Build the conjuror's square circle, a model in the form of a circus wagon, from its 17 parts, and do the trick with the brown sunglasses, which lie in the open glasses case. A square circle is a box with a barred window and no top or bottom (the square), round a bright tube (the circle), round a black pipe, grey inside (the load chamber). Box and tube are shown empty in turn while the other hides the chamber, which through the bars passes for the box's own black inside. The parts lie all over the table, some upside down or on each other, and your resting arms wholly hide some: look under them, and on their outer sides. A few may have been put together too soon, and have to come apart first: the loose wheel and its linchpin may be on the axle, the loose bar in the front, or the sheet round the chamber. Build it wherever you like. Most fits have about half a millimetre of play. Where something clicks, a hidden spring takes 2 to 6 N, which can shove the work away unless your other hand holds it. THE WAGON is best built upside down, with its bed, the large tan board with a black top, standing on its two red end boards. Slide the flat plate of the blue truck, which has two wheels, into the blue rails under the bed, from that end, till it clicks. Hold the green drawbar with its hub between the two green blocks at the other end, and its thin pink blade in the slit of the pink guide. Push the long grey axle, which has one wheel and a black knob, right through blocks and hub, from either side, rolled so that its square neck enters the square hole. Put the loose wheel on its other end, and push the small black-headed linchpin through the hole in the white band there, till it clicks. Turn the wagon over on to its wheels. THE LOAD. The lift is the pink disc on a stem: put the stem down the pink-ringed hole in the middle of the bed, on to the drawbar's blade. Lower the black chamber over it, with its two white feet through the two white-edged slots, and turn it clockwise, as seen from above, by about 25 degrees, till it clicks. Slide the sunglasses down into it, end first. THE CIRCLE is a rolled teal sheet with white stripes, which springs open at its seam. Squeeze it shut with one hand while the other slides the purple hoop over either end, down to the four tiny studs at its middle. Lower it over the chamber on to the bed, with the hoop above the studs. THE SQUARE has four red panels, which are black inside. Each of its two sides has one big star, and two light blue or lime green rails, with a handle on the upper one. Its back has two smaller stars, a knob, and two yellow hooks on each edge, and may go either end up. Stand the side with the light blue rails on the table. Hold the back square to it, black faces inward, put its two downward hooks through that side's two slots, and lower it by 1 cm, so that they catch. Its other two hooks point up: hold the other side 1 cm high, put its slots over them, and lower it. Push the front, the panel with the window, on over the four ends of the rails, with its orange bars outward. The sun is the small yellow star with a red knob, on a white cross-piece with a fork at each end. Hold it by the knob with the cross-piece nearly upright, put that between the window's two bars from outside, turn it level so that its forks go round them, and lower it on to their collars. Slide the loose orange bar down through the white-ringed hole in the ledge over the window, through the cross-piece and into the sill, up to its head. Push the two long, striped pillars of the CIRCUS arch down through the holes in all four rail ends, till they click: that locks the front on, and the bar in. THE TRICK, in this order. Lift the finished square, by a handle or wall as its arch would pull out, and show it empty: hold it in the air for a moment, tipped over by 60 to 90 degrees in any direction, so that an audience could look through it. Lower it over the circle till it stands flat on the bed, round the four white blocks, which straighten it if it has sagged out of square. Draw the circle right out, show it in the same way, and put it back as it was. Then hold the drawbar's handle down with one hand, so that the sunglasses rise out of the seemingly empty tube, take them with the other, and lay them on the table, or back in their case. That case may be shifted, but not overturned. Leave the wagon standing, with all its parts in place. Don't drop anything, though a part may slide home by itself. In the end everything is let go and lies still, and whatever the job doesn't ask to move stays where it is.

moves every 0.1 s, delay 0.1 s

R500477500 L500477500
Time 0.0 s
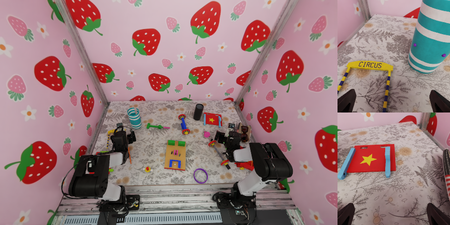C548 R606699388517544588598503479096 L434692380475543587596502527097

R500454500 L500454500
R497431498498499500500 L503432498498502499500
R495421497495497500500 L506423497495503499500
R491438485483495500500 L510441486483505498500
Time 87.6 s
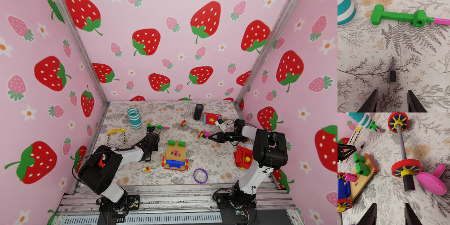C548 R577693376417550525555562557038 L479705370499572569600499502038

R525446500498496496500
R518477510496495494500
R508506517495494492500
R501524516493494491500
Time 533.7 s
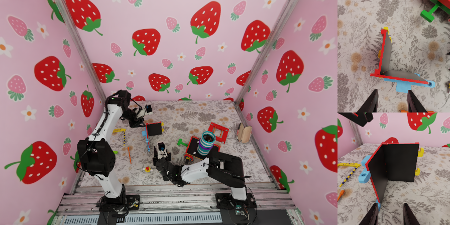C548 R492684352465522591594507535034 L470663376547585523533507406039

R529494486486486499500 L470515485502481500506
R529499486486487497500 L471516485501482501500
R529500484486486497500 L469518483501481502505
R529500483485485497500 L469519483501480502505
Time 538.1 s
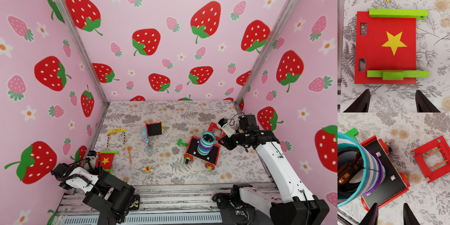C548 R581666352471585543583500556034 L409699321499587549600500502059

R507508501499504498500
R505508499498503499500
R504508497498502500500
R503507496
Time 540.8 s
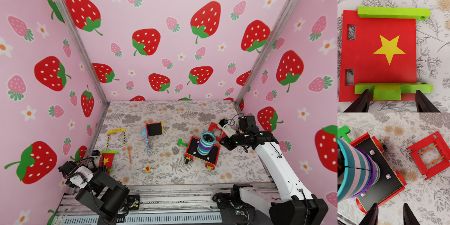C548 R583669352474586544585498553034 L410706325501587550600498502059

L493503502499499504500
L493502500499498504500
L494501500499498503500
L495501500499499503500
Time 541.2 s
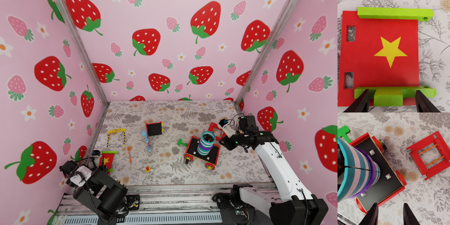C548 R583669352474586544585498553034 L410707326501586550600498502059

L495501500498499503500
L495501499498499503500
L496501499
L498500499
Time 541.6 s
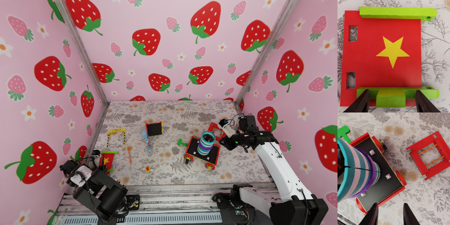C548 R583669352474586543585498553034 L409707326499587549600500502059

hold
hold
hold
hold
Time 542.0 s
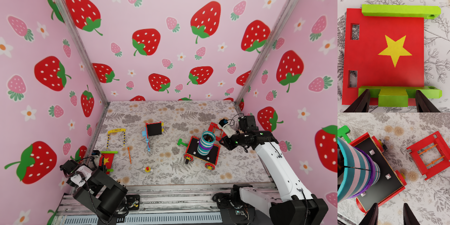C548 R583669352474586543585499553034 L409708325498587548600501503059

L500499500501501500460
L500499500501500500460
L500500500501500500460
L501500501501501500469
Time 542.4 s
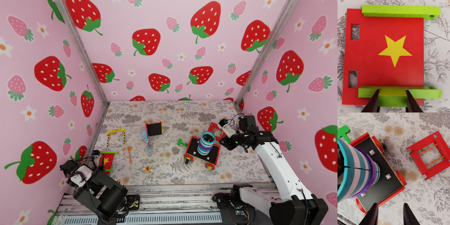C548 R583669352474586543585499553034 L409708325498587549600501503032

L500500501501501500469
L500500501501500500469
L500496501500500500490
L501493501
L501482500
L499471500
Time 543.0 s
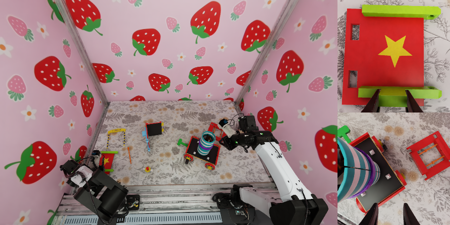C548 R583669352474586543585499553034 L409707325498588548600501503032

L497473501
L496481502
L500492500
L501495500
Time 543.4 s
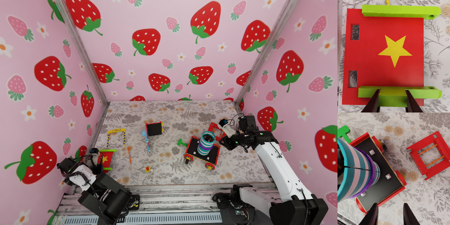C548 R583669352474586543585499553034 L409702325498587549600501503032

L498495501
L497494502
L496494502
L496495502
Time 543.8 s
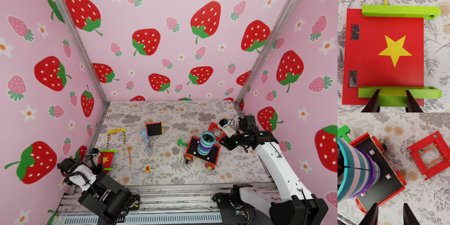C548 R583669352474586543585499553034 L409701325498588548600501503032

L498497501
hold
hold
hold
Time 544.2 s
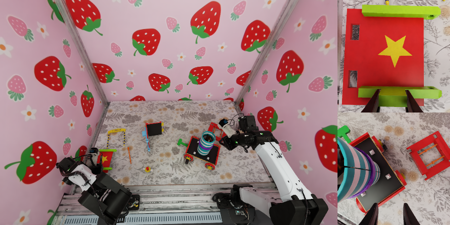C548 R583669352474586543585499553034 L409700325498587549600501503032

hold
R500477500 L517487506501504497490
R500454499 L535474512501508494490
R496435499502497499500 L549463516502511492490
R491433495503494498500 L555460515502510490490
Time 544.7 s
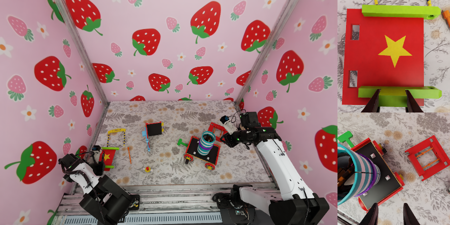C548 R583656355474584547585496553034 L416693329502587550600501494032

R486457490501490495500 L552468510501508488490
R482478488500487493500 L548474507500506487490
R483490489501487492500 L543477506499504487490
R485493493504488491500 L541476508499504488490
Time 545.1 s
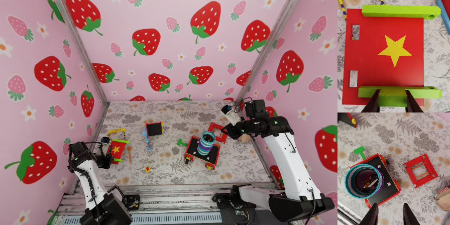C548 R578643355471583548579492560034 L428684333513585551598495483032

R485491497507487491500 L539474509500505489490
R485491499509487491500 L537473509501505490490
R485490501510487492500 L537473510501505490490
R485490504512487492500 L537473510501505490490
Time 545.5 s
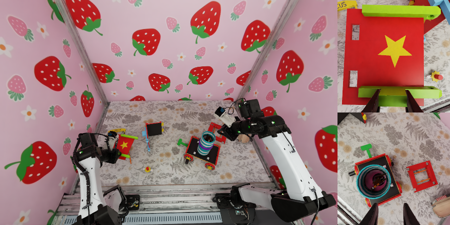C548 R572642353470583547569485571034 L440675337524584549596488475032

R485489505513487493500 L536474511501505491490
R484490505513487493500 L535474512500504491490
R483492504513487493500 L535474512500504491490
R483494503513487492500 L534474513500504491490
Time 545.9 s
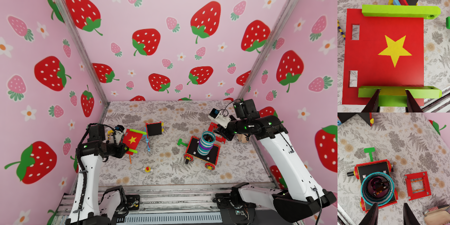C548 R566640353467580550558475578034 L452666340534581548592482466032

R483496503513487492500 L534474513501505491490
R484498504513487492500 L535474513501505491490
R484498505513488493500 L535473513501505492490
R484497505513487493500 L536473515501506492490
